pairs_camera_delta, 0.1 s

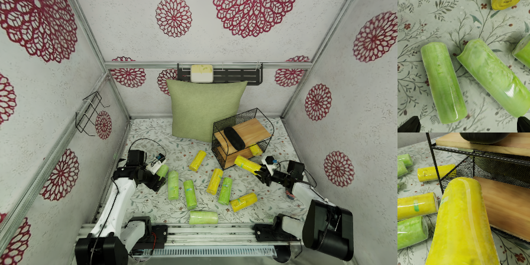R 294 191 853, -76 -20 62, 61 -56 56, 42. L -205 221 811, 28 29 92, 80 46 -39, 92. Camera 898, 0 -63 -78

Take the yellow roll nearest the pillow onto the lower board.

R: position x=+8 y=-26 z=+21 rotation rx=+1.9 ry=+4.4 rz=+6.8 grip=-42 | L: position x=-21 y=+13 z=+24 rotation rx=+1.6 ry=-4.1 rz=-5.8 grip=+1
